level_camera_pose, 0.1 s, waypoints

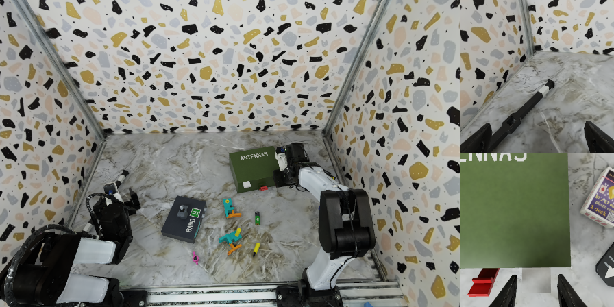R 206 795 533, -11 87 47, 98 0 22, 43. L -420 763 435, -45 22 87, 89 11 43, 93. Camera 884, 0 77 64, 100 0 0
R552699383489587547598500522043 L395691359455522587589511543093

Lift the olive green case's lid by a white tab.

R551701384490588547598500522042
